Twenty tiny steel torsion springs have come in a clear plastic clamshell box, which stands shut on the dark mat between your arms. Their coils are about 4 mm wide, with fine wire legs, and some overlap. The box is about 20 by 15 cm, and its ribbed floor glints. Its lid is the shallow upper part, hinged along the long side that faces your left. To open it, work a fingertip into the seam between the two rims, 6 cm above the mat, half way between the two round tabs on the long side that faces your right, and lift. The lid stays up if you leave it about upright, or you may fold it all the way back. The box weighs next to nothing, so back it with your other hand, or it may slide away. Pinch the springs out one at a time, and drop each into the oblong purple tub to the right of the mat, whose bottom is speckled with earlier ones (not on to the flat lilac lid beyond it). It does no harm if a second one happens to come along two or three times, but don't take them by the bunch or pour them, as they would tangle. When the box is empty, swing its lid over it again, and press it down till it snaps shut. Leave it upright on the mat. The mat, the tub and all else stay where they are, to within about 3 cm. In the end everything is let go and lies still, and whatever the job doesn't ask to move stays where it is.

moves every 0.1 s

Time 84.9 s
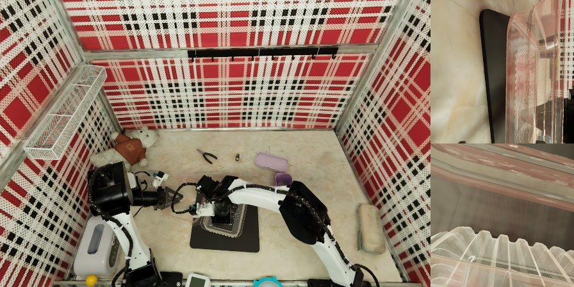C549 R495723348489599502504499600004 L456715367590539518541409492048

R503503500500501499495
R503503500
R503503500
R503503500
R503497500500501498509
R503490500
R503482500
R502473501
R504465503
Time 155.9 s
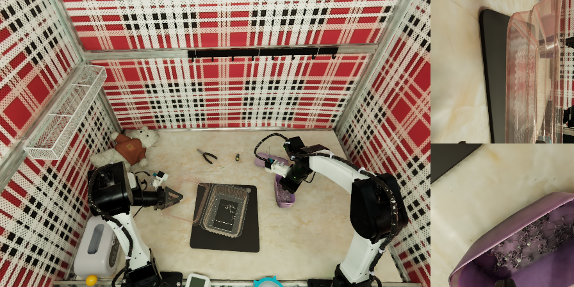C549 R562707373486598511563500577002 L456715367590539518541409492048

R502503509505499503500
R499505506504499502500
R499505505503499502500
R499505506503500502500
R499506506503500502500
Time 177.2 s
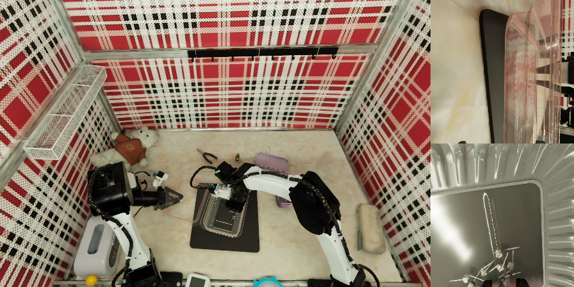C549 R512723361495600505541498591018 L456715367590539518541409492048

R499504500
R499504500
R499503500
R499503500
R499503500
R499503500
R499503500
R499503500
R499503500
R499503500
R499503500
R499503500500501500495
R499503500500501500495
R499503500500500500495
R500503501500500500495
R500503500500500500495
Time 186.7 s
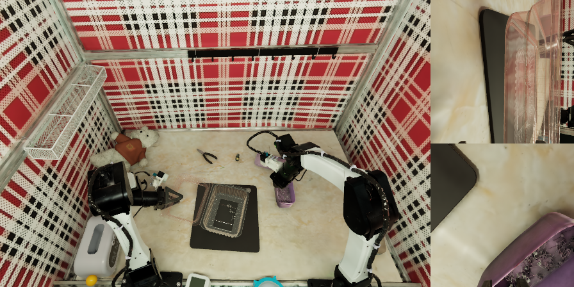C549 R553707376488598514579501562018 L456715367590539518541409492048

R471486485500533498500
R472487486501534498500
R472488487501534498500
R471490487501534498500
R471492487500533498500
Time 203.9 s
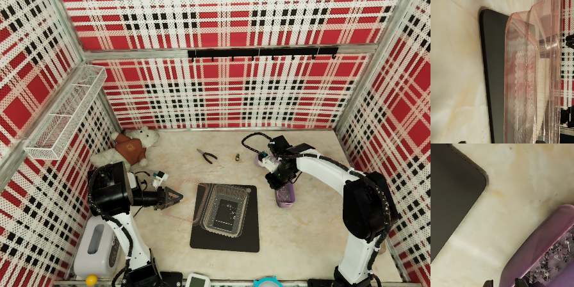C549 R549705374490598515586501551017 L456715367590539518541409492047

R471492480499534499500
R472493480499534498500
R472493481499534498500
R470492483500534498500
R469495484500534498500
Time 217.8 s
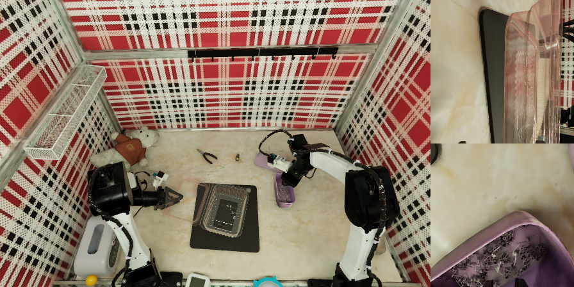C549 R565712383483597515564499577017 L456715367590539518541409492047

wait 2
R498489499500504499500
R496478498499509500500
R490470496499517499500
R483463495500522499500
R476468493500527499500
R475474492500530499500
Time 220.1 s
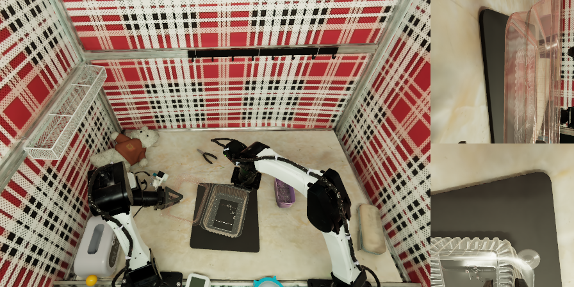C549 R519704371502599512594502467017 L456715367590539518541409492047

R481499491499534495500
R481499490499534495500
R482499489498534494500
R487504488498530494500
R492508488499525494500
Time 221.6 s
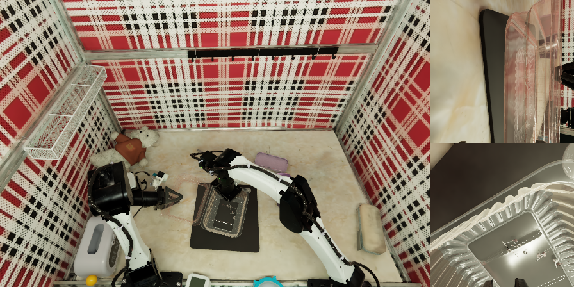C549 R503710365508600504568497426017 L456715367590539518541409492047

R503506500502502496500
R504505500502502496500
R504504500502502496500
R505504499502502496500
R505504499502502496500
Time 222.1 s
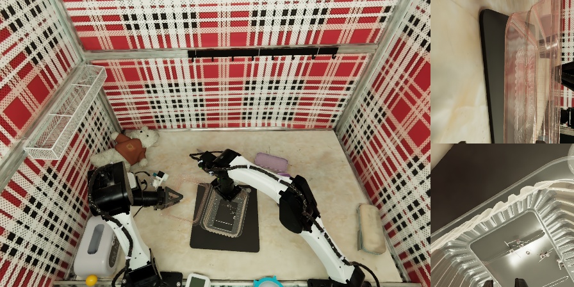C549 R503710365508600504567498426017 L456715367590539518541409492047

R505504500501501496500
R503501501502501497500
R503501502
R502500501
hold
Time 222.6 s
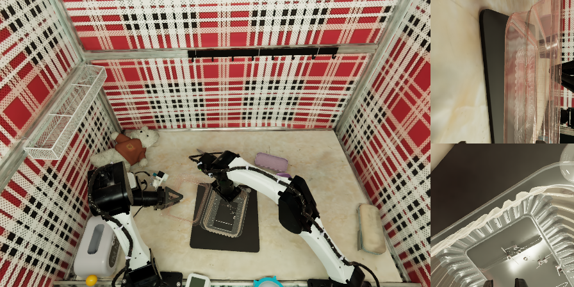C549 R503711365511599506566497425017 L456715367590539518541409492047

hold
hold
hold
hold
hold
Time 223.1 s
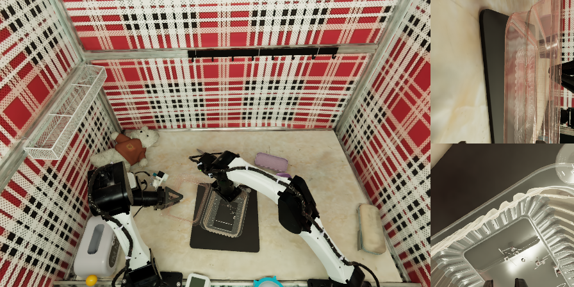C549 R504711365512599506566496425017 L456715367590539518541409492047

hold
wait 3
R498509497499501500500
R497518495499503500500
R497518495
R498522494499503500500
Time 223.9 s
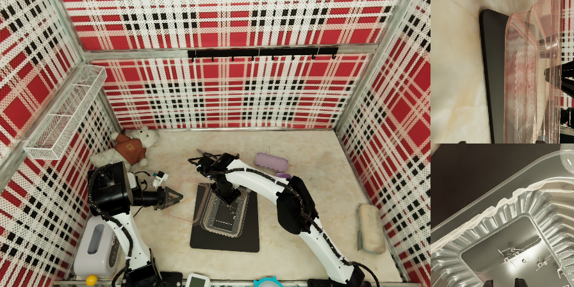C549 R503714364513599505565496424017 L456715367590539518541409492047

R497522496500503501500
R498521496500503501500
R497518497500503502500
R496513499500502502500
R497512499
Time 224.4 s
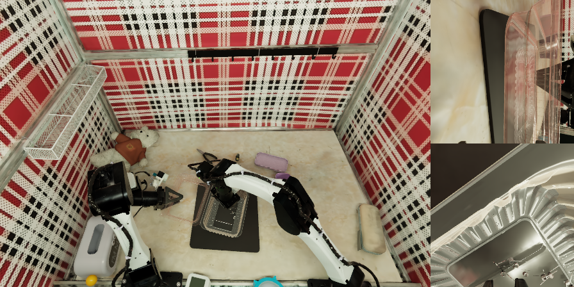C549 R503719363513599505563496423017 L456715367590539518541409492047

R498513499
R499515498
R499516498
R500514498
R500511497
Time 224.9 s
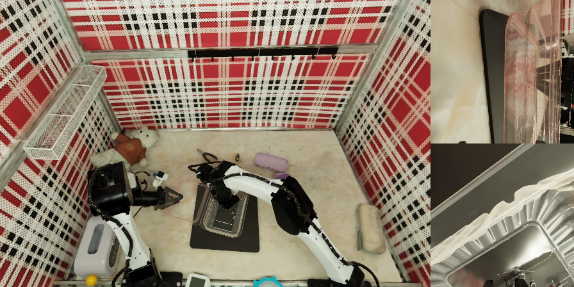C549 R502722363513599506563496422017 L456715367590539518541409492047

R500508497
R500506497
R500506497
R501506497
R501505497
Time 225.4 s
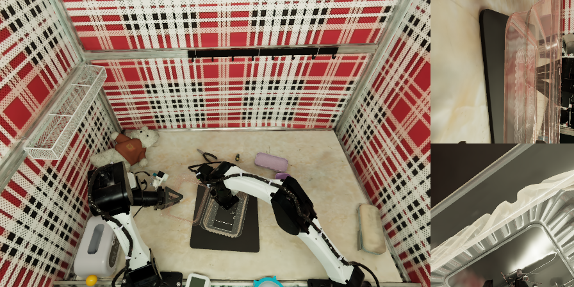C549 R502723363512599506563497422017 L456715367590539518541409492047

R502505497
R502504497
R502504497
R502504497
R502504497
R502504497
R502504497
R502503497
R502504497
R502504497499501500495
R502503497499501500495
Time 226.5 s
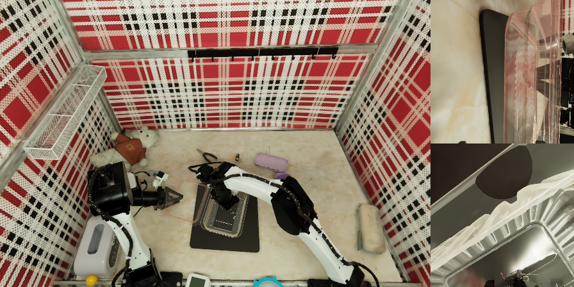C549 R502723363512599506562498422014 L456715367590539518541409492047

R501504497499501500495
R501504498498500499495
R501503498499500499495
R500503499499500500495
R500503499499500500495
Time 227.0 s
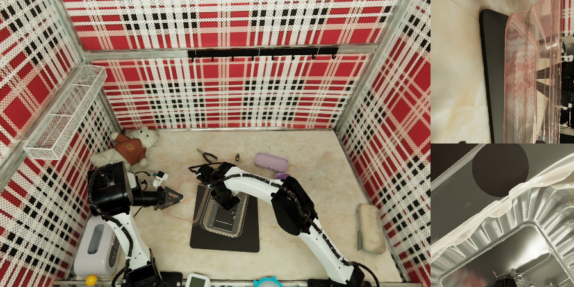C549 R502723363512599506562497422003 L456715367590539518541409492047

R499503500
R499503500
R499503500
R499496500500500500509
R499488500
R500477500
R499465500
R500458497
R501455494
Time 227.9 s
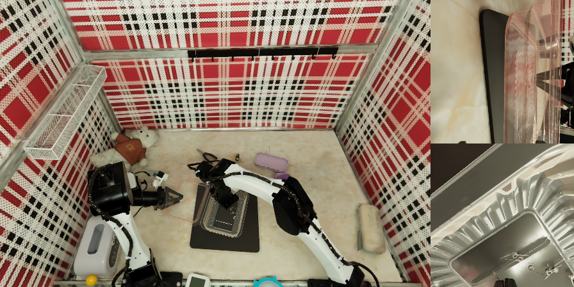C549 R501719362512599504562496422003 L456715367590539518541409492047

R504465493
R503469495
R501470500503500502500
R500470503504500503500
R499470504504500503500
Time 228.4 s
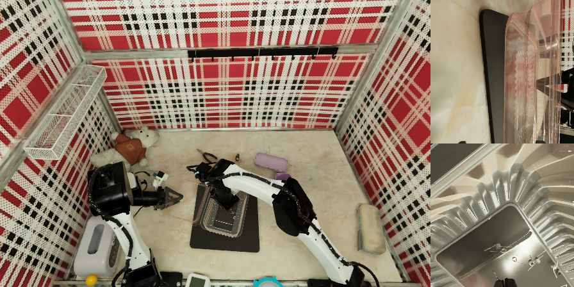C549 R502718360515599501562492422003 L456715367590539518541409492047

R499470504504500503500
R499472504504500503500
R499477504504500503500
R500485503503500501500
R501495503
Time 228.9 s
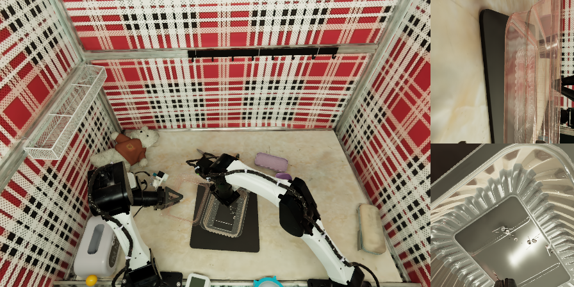C549 R502710360511599505562497422003 L456715367590539518541409492047

R501503502
R502505500
R501505500
R500505500
R500505500
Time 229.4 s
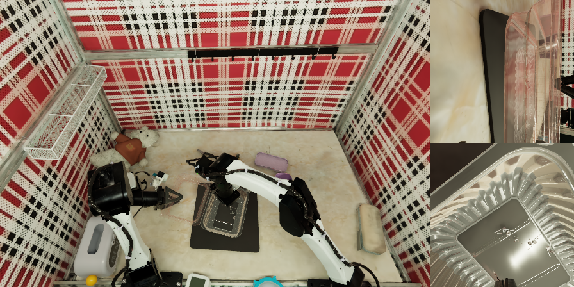C549 R502709361512599506562497422003 L456715367590539518541409492047

R500505500
R500505500
R500505499
R500505499
R503497501500496500500
R506488502500492500500
R512475504500484500500
R518462507501478500500
R525461510502474501500
R532464514504472502500
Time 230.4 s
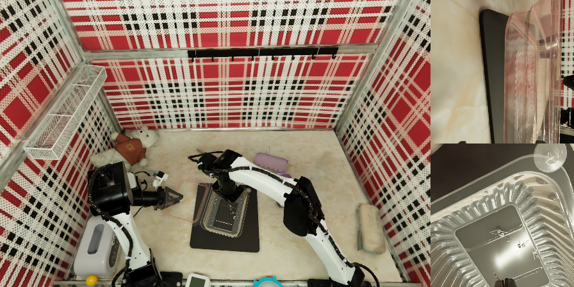C549 R507704361512599506576495435003 L456715367590539518541409492047

R537476516504471502500
R534486519504470503500
R530492521505469504500
R527493522505468504500
R526491522506468505500
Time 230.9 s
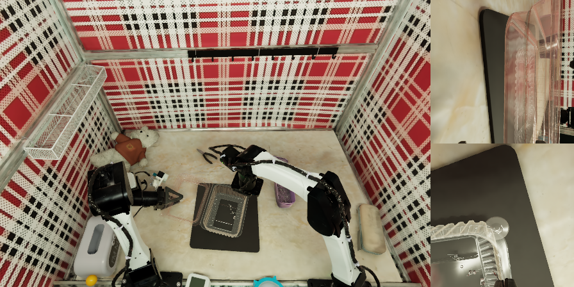C549 R524703365511599509592493462003 L456715367590539518541409492047

R524489522506468506500
R525490521506468506500
R525490520506467507500
R524491520506467507500
R524491519506467507500
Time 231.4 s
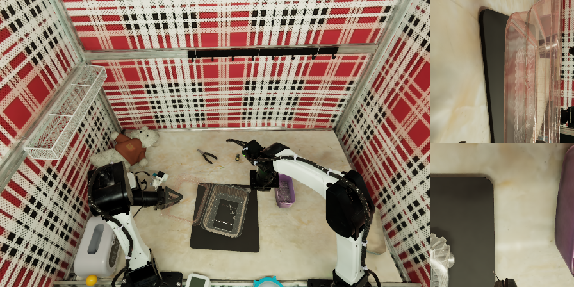C549 R539703370506599512600494494003 L456715367590539518541409492047

R523490519506466507500
R523491519506466506500
R523491519506466506500
R523491518506466506500
R523491517506466506500
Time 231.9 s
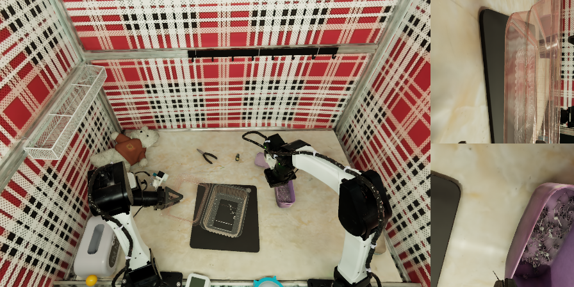C549 R553704376500599513596496528003 L456715367590539518541409492047

R524491517506466506500
R523492516506466506500
R522494515506466506500
R512494510506473506500
R504502507506476506500
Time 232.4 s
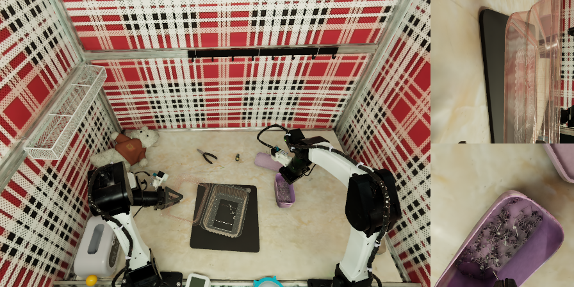C549 R566704380494599513583498556003 L456715367590539518541409492047

R499508505505479506500
R497511505505481506500
R498510507505484506500
R498508507504488506500
R497508506503490506500
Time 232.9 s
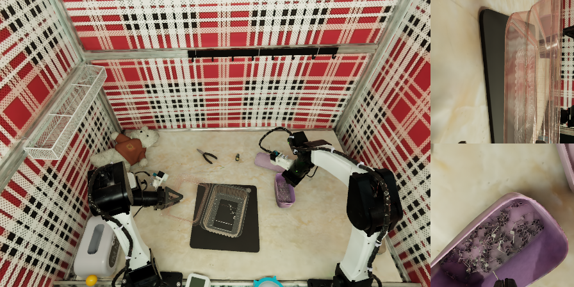C549 R567708381490598514572497569003 L456715367590539518541409492047

R496510505502491505500
R496513503502491505500
R496514502501492505500
R497513502501492505500
R496511504502493505500
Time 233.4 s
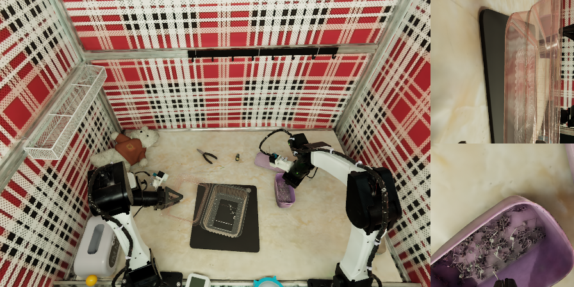C549 R567711381489598514567497575003 L456715367590539518541409492047

R496508504502495505515
R496506503501496505515
R495504502501497505509
R496504502501498505500
R496504502501498505500
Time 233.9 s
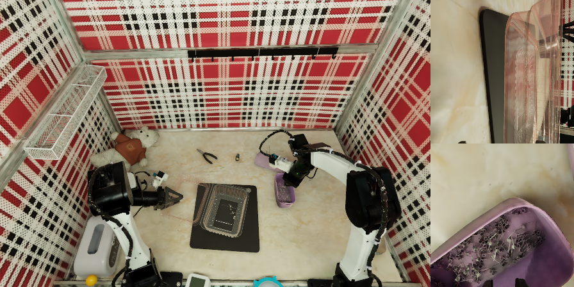C549 R567712382488598515565497576017 L456715367590539518541409492047

R496504502501498505500
R496503501500498504500
R497501501500498503500
R497501500
hold
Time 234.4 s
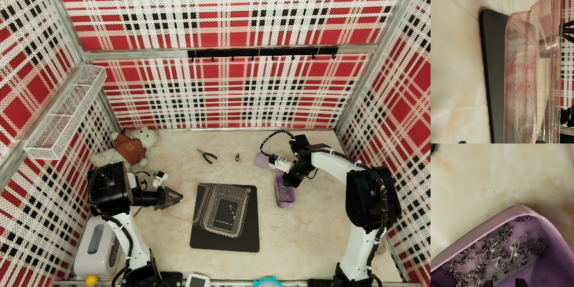C549 R566713382484598515564499577017 L456715367590539518541409492047

hold
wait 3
R498489498500499499500
R495478496500498499500
R482473492500494498500
R470468491501491498500
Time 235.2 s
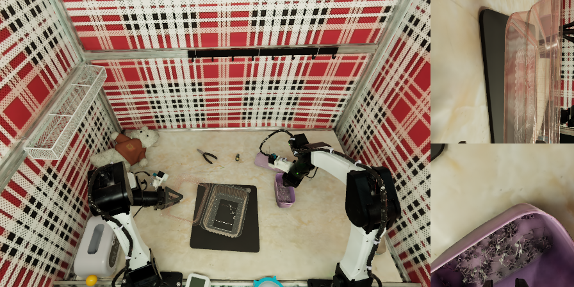C549 R564711381483598512562500579017 L456715367590539518541409492047

R464468490502489498500
R462474486501489497500
R464481486501490496500
R463485485501490496500
R460489485501490496500
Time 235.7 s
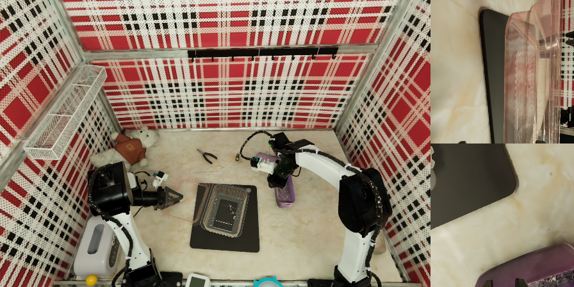C549 R547705376483598510546499589017 L456715367590539518541409492047

R460492486500491496500
R460495487500492496500
R461495487500492496500
R461494486500492496500
R461493486501492496500
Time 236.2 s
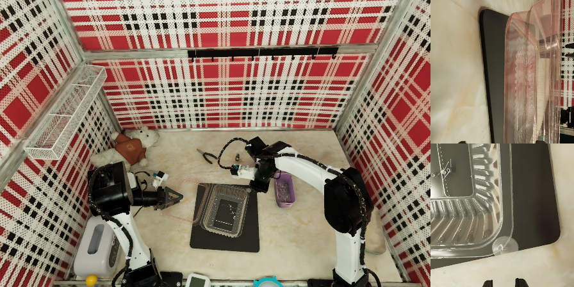C549 R530705371485599506532499595017 L456715367590539518541409492047

R460493486501492495500
R460494485500492495500
R462495486500492495500
R477495490500496496500
R483499490500497496500
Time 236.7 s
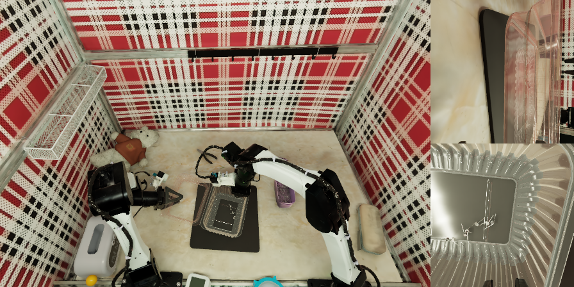C549 R514705366487599503518499598017 L456715367590539518541409492047

R487502491500498497500
R484503492501498497500
R484504492501498498500
R487500495
R492499497
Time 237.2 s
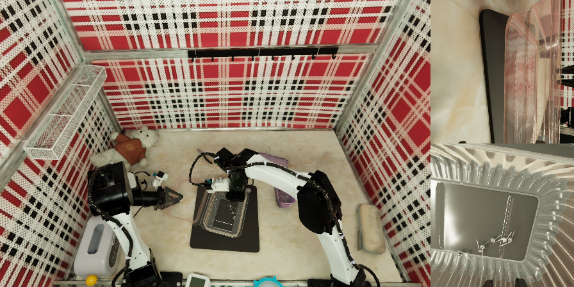C549 R509709363489599500514501599017 L456715367590539518541409492047

R494499500503502499500
R493501500503502499500
R493504498503501499500
R493506498
R494508497
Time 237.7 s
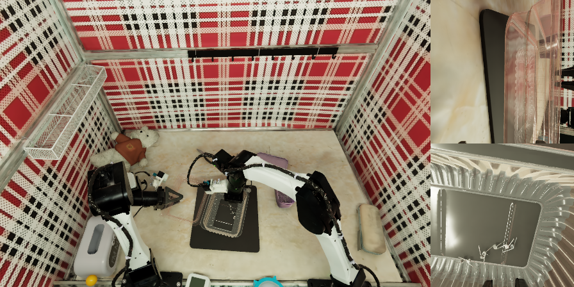C549 R508710363489599501514500599017 L456715367590539518541409492047

R496507498
R498505498
R499503499
R499501499
hold
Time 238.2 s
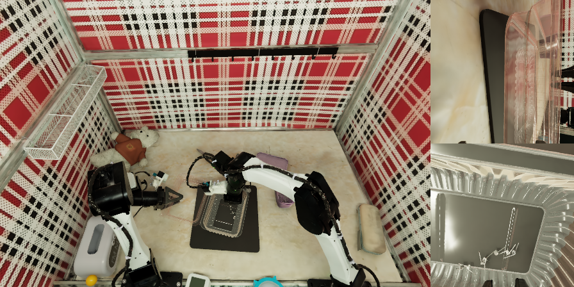C549 R507711362489599502514500599017 L456715367590539518541409492047

hold
hold
hold
hold
hold
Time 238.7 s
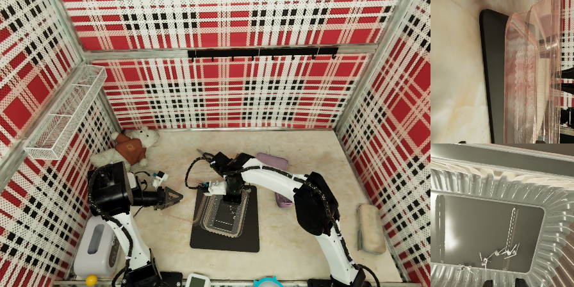C549 R507711362491600503515498599017 L456715367590539518541409492047

hold
hold
R498510498500503500500
R496518497500506501500
R497518496500505500500
R495518497500505501500
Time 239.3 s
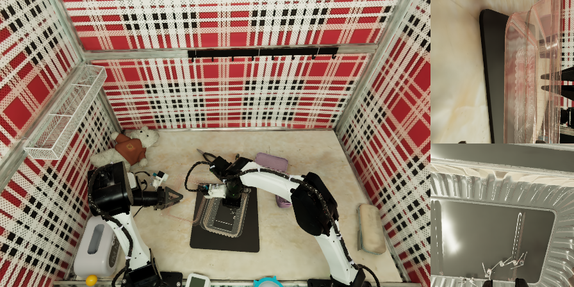C549 R507716360492600503519499598017 L456715367590539518541409492047

R494514500501505501500
R495513500501506502500
R495512500501505501500
R497510500500504501500
R497508500
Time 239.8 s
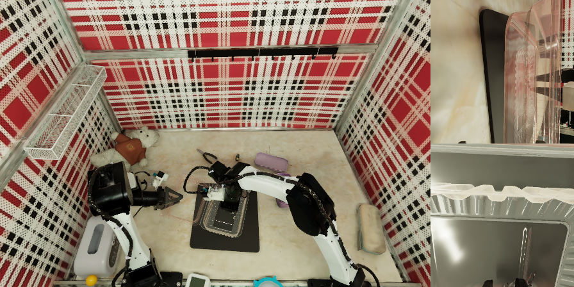C549 R506721360492600503524499597017 L456715367590539518541409492047

R498508500
R499509500
R499510500
R499508500
R499506499
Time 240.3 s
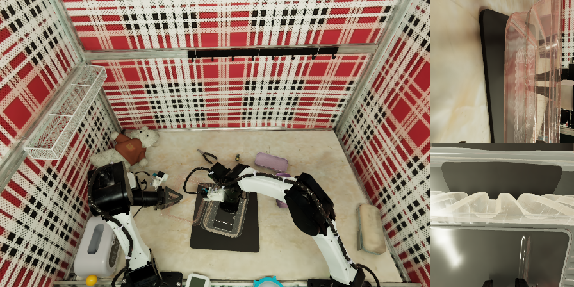C549 R505723360491599504525498597017 L456715367590539518541409492047

R500506498
R500506498
R500504498
R500504498
R500504498
R500504498
R500504498
R500504498
R500504498
R500504498
R500504498
R500504498
R500504498500500500495
R500504498500500500495
